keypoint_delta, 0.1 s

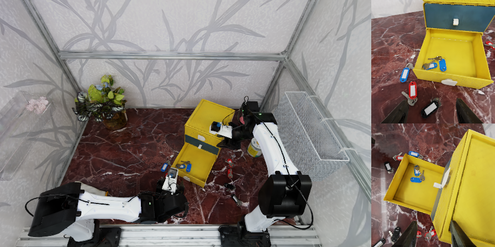R 160 668 445, -57 79 21, 15 -15 98, 46. L -38 777 301, 22 51 83, 96 1 -27, 64. Camera 898, 1 78 63, 100 -1 0

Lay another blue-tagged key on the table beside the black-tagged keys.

R493526500506505482507512492 L500500500505500499496500501
